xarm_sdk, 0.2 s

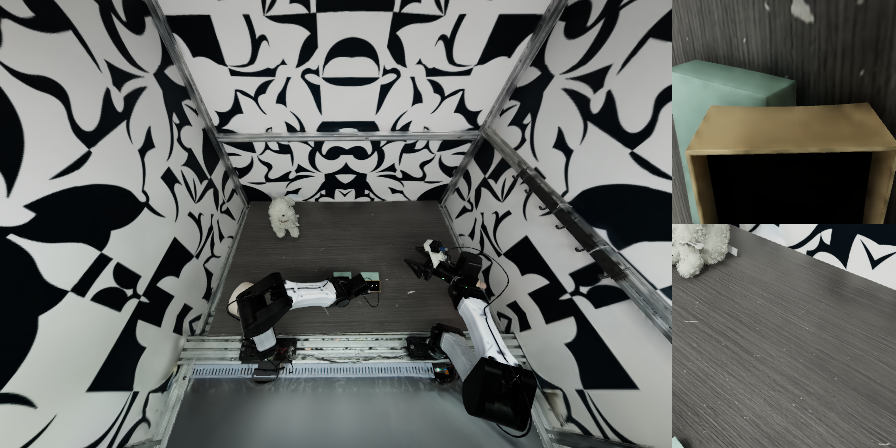R 277 -234 202, 69 68 -25, 70 -72 -1, 72. L 228 39 35, 57 -1 -82, -82 0 -57, 46. Camera -120 66 893, 62 -1 -78, -1 -100 1
right.set_servo_cartesian([277.1, -234.3, 201.8, -178.5, -75.2, 42.8])
right.set_gripper_position(677)
left.set_servo_cartesian([227.8, 39.1, 34.5, -145.4, -0.3, -90.1])
left.set_gripper_position(431)

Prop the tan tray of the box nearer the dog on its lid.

right.set_servo_cartesian([277.1, -234.2, 201.9, -178.5, -75.4, 42.8])
right.set_gripper_position(674)
left.set_servo_cartesian([226.1, 41.0, 33.9, -146.1, 0.4, -90.6])
left.set_gripper_position(591)
